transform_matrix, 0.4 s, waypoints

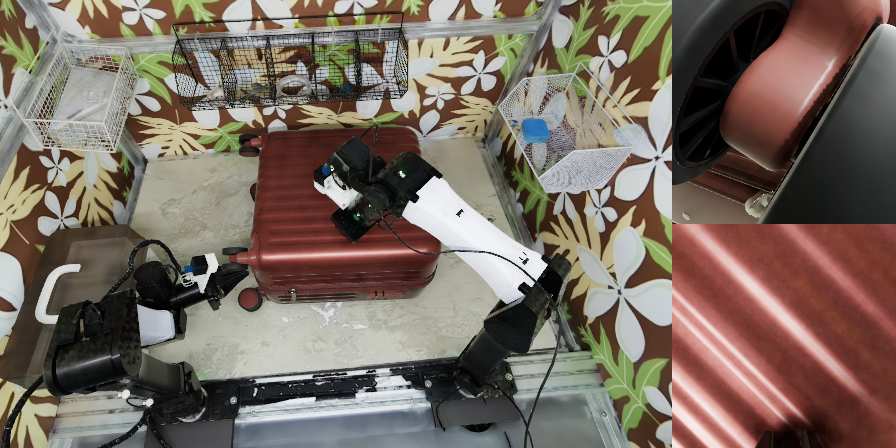R 278 -55 259, 28 28 -92, 66 -75 -2, 11. L 253 187 129, 38 -92 -8, -92 -38 -3, 7. Camera -112 -14 888, 53 -3 -85, -7 -100 -2
right matrix: 0.694 0.664 0.277 0.278 0.605 -0.747 0.275 -0.055 0.390 -0.023 -0.920 0.259; gripper: 0.011
left matrix: 0.003 -0.925 0.380 0.253 -0.084 -0.379 -0.922 0.187 0.996 -0.029 -0.079 0.129; gripper: 0.007

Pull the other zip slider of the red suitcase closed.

right matrix: 0.729 0.654 0.202 0.270 0.628 -0.756 0.184 -0.071 0.273 -0.007 -0.962 0.235
left matrix: -0.001 -0.929 0.369 0.225 -0.126 -0.366 -0.922 0.184 0.992 -0.047 -0.117 0.123; gripper: 0.003
